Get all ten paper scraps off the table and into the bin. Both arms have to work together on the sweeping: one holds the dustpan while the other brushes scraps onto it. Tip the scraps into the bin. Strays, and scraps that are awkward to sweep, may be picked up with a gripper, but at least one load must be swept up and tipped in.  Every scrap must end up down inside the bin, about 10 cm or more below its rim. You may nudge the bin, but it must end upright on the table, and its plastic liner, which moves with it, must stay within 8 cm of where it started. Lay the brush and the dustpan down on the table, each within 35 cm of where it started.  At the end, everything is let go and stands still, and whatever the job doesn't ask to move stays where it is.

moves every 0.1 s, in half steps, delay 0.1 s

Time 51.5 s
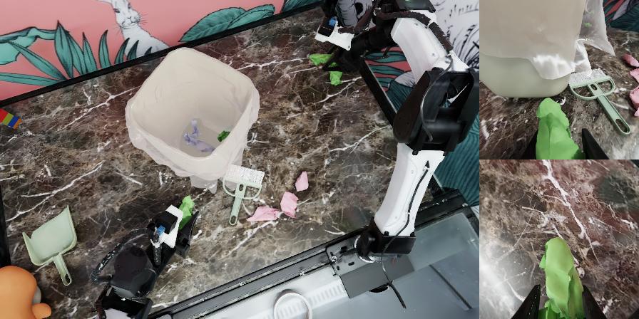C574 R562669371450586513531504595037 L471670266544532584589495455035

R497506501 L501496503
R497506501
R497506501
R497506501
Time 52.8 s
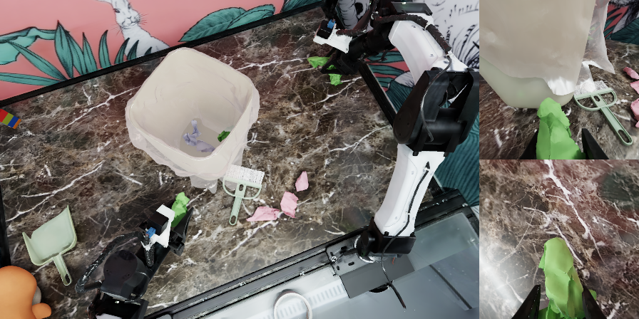C574 R558670367450586511534508594037 L466657266544517588590496457035

R407350446514518501500 L456418442507512466500
R412352444514522501500 L472434444497516464500
R423372444509526499500 L502448468481518467500
R428388442504528500500 L517438494475514471500
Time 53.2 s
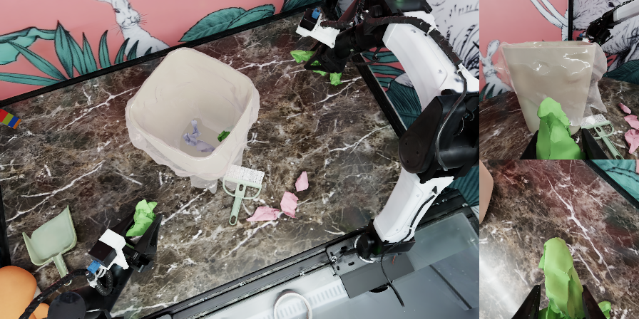C574 R541648358447583519537502593037 L457637260544495590589491456035

R432398443503530499500 L541428527466508478500
R435396440501530498500 L553426545461500485500
R451410451501528496500 L550450554459492490500
R468420462503526497500 L531476557457482496500
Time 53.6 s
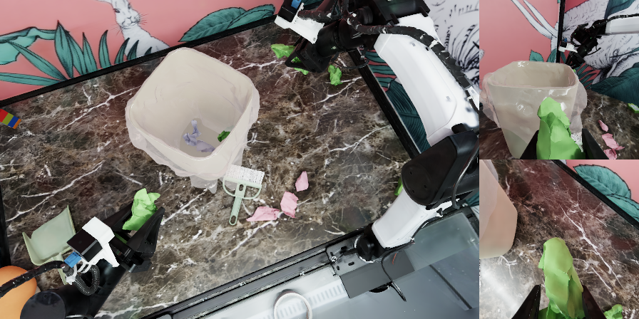C574 R527634349447582523544503590037 L467616265552497585583482448035

R483432472506524496500 L518492552458478498500
R491438475506522496505 L520484549461480500500
R491440479508518497500 L521470545468482500500
R490438481510516497500 L524464544471482502500
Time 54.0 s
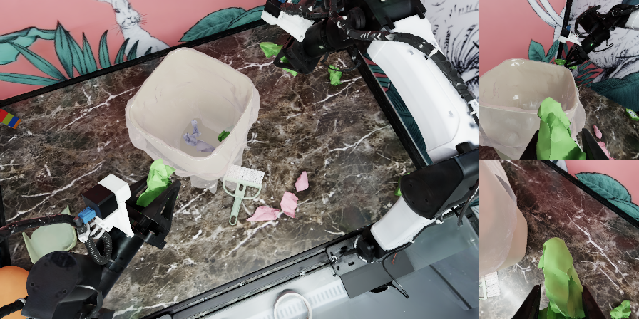C574 R521628345450583525550504586037 L474608275547512587586474457035

R493438480510514497500 L521474545469482503500
R493436480510514497500 L519484544466482504500
R493436480511514498500 L512500546465480508500
R493440480511514500500 L510512547461480511500
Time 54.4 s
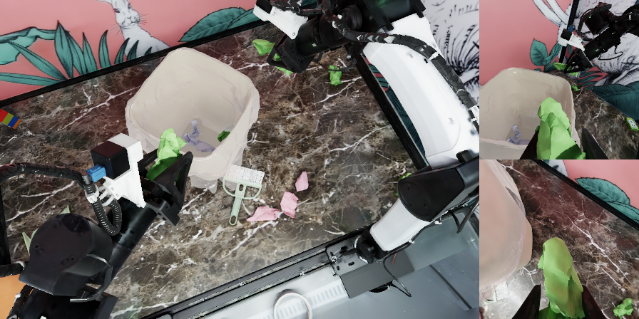C574 R517623343450582527552503585037 L479601284542522588589471465035

R494442478509514499500 L503530546460478514500
R493440480509514499500 L496542548457476517500
R493436480511514498500 L488560547453474520500
R492442482511514498500 L482572547452472524500
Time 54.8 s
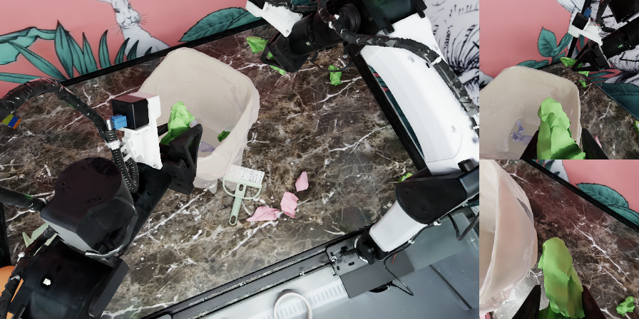C574 R513617340450582530555503584036 L481602295532539586594473478035

R492452482510514497500 L477584547450470528500
R494454483508514497500 L474590546448470529500
R493454484507514498500 L472590543448468529500
R490458487507514498500 L469590540447468531500
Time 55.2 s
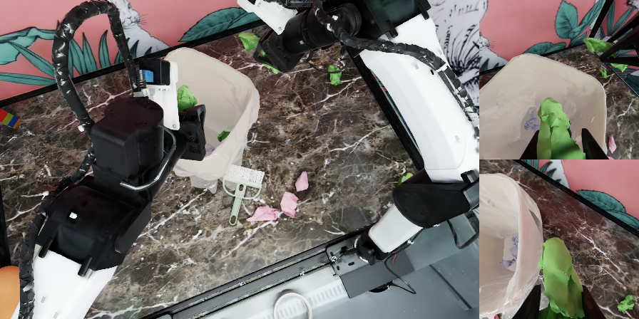C574 R510610336450580532556502583036 L481612308515559579598482495035

R487472489505514498500 L466590536449468532500
R485482490504514495500 L466590532446470533500
R485486490504514495500 L467572507457476526538
R484486492505516498500 L469552481469484520538
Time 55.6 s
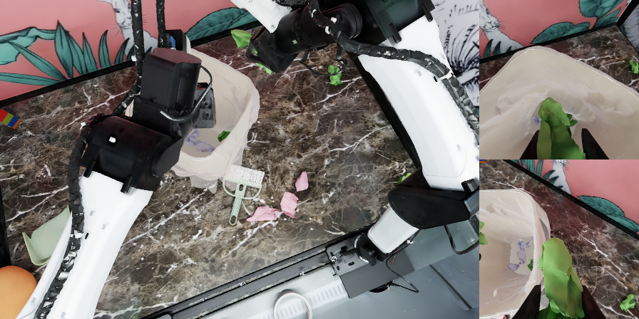C574 R506608333451580533558502582036 L480620318502572570599491506050

R483486489505516498500 L468536460477488515522
R480488490507516498500 L476514467486490509500
R478488489509516499500 L480508475491492507500
R478490491508516501500 L483506476491492505500
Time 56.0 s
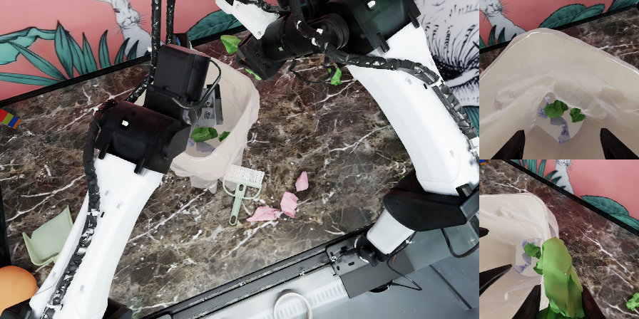C574 R502608329452581534560502580036 L478624316497577564599496510072

R477490493508516501500 L477496472494494504500
R475490497510516502500 L472484468497494503500
R473492498510516502500 L459464456501492503500
R471494497512518503500 L446450447503490503500
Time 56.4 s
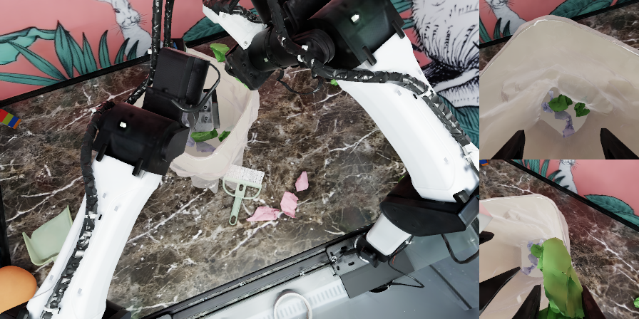C574 R497608325453581534561502579036 L476623312494578562599498512072

R468498498511518504500 L440444440505490504500
R467506498509520504500 L433448440503490503500
R467506498509520504500 L431458441502488505500
R465510497509522504500 L433476440500490504495
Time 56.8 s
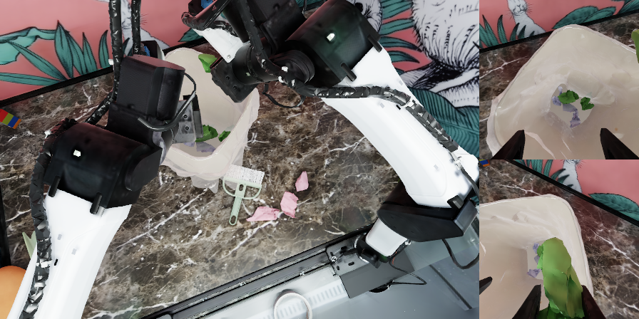C574 R491610321454582535564503577036 L468613304491575565599498517072

R463520496509524504500 L435488436499490504495
R457538494506528500500 L436506434497492503490
R454546491506530500500 L436514434499492502490
R454546493506532502500 L441522436500494500492
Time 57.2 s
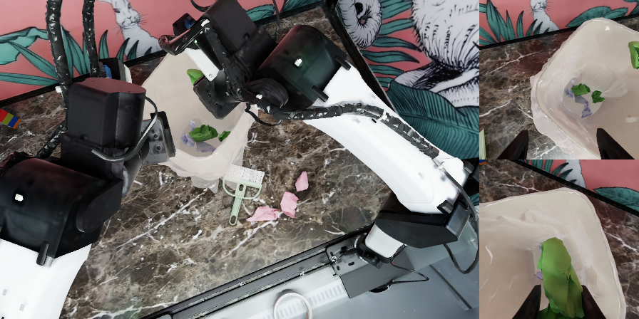C574 R484617315458583536569503573036 L457612292486576564597499522060

R462542498507530503500 L444530446504494500500
R468532505509530504500 L448534456506494500500
R474524507509528504500 L453542462506496500500
R482510512511524504539 L455546467506496500500
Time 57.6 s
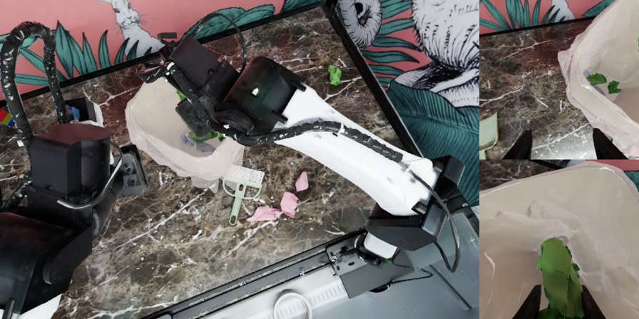C574 R478625311462585537575504566036 L448617282482576562596500529057

R492500516511518504539 L454548469509496499500
R499492519513514505522 L454550469509496499500
R501490520514512503500 L454550469509496499500
R502490518512510503500 L457548472509498499500
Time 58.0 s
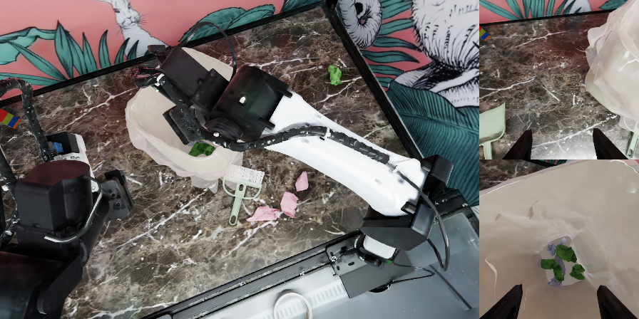C574 R477627311463585538577505564074 L438626273477575562594500535057

R520474525514514503500 L457550472509498499500
R537464527514516503500 L458552471509498499500
R554454527512518503500 L458554471508498501500
R573436528511520504500 L458554471508500501500
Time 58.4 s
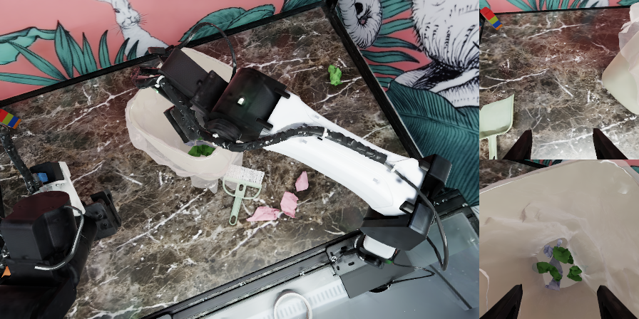C574 R478627313466584542579502561074 L429634266472573562591500541057

R590420533513522505500 L458554471508500501500
R600420530512524503500 L458554471508500501500
R601428529510524502500 L458552471508500501500
R599438526509522499500 L459552473508502501500
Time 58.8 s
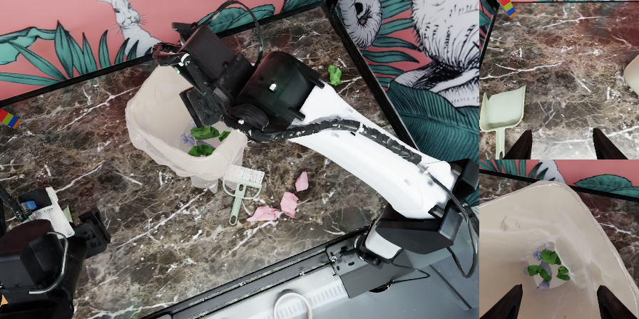C574 R489618318467581549585503553074 L421643258467572561588500547057

R601448529507522498500 L459552473508502501500
R604452530507522498500 L459554473508504501500
R605466533507522498500 L459554473508504501500
R605480533507522498500 L459554473510506502500
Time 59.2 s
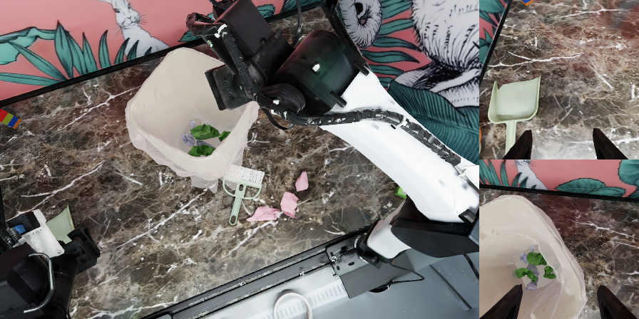C574 R501612324472580553590503543074 L411652250463571560584499554057

R599492532505520498500 L460552476509506504500
R587506536509516499500 L461550478509508504500
R576514541510512502500 L462546481509508504500
R566520539512508503500 L466542482511510504500
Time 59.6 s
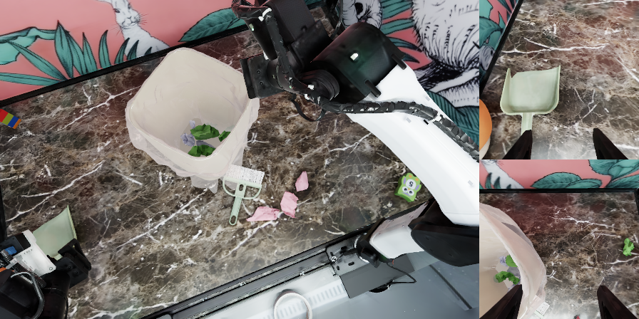C574 R518619330482582555595500531074 L402663241459571557580498560057

R556520543513506505500 L471538486510510506500
R550522543515504506500 L474534490510512506500
R549522545514504508500 L475530492510512506500
R549522545516504508500 L474528494510510506500
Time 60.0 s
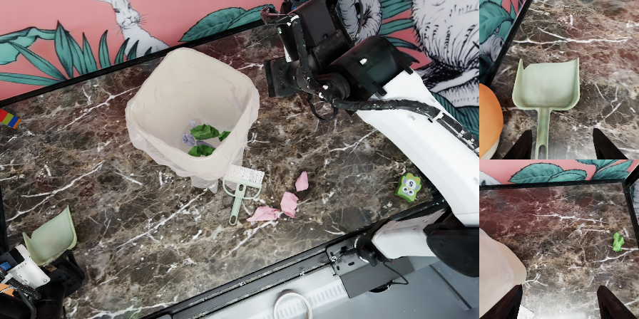C574 R526627335485582556596500526074 L397667237456569558578497562057

R548520547516504508500 L478530496509510506500
R549520545517502507500 L481528495509510506500
R548520547517502507500 L485518500509512506500
R548522547517502507500 L491510505509512506500
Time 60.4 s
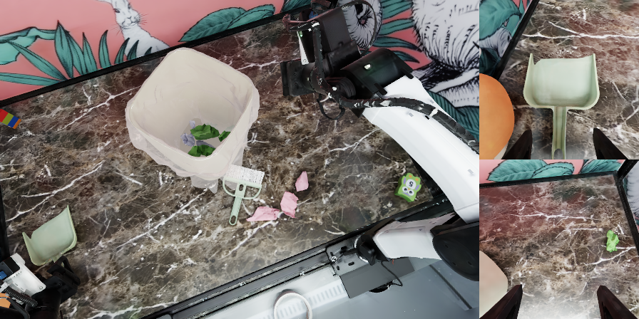C574 R536637340487581557598500521074 L392673233455569557577497564057

R548520547517502507500 L500506511509514506500
R548520549517502507500 L504502512507512505500
R548520549517504505500 L507506509505510504500
R547526551517504505500 L507506509506510502500
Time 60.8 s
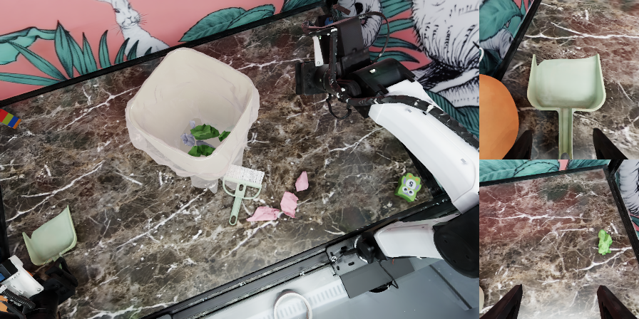C574 R545645346489580560599501516074 L391673233455567559578497563057

R547534551516502504500 L507508509504510501500
R548542553512502503500 L508506507504510501500
R548546553511502500500 L506506507504508500500
R549546551513504501500 L505502504
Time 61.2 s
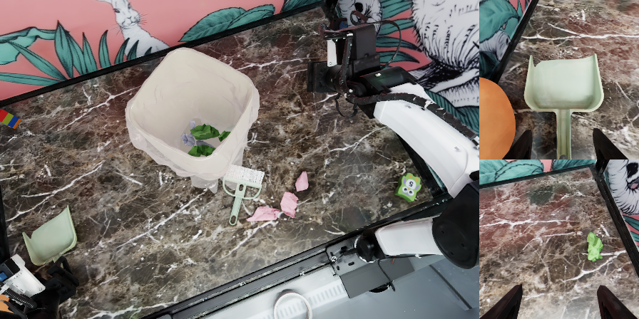C574 R555655353492578562599502511074 L392673234457566561580497560057

R549546549513504501500 L503502503
R551544550513504501500
R547538551513502501500
R540530546513502501500
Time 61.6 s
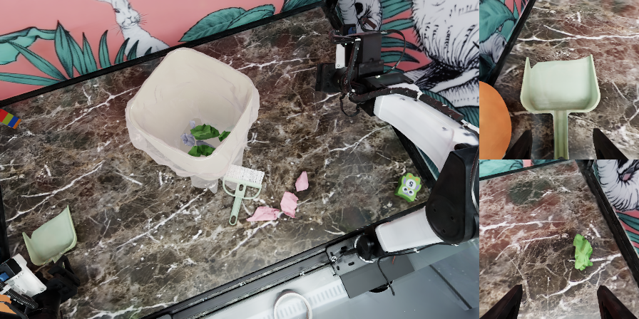C574 R563663358495577563600502506074 L392673235458565563581496559057

R532522538511500500500
R521510530511498500500
R518508524509498499500
R515508521509498499500
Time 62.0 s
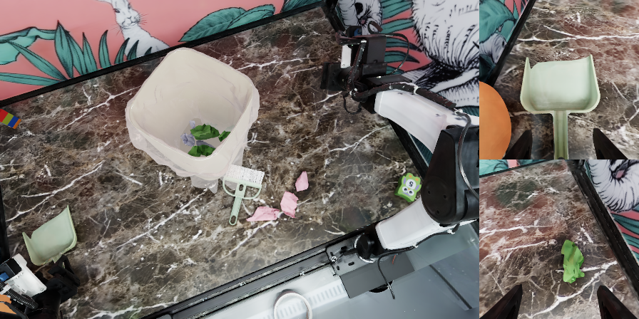C574 R567667362495575566600503504074 L392673235458565563581496559057

R519512518506498500500
R518514515
R516512513504500500500
R514510514
